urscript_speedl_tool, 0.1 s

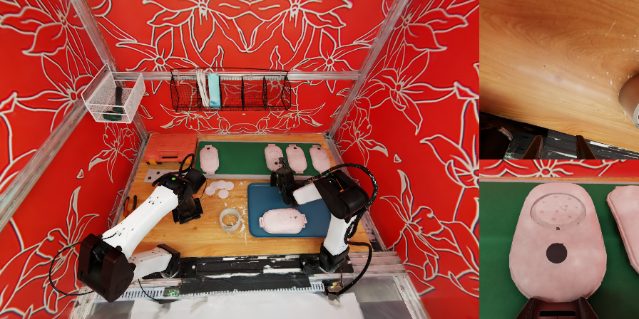R 212 811 576, -4 47 88, 100 1 4, 37. L -172 737 294, 0 100 0, 93 0 37, 30. Camera 856, 2 78 63, 100 -2 0

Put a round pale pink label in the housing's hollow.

speedl(in_tool([0.006, -0.019, -0.005, 0.02, -0.01, 0.00]), a=5) # right
rq_move(116) # right
speedl(in_tool([0.000, 0.000, 0.000, 0.00, 0.00, 0.00]), a=5) # left
rq_move(172) # left
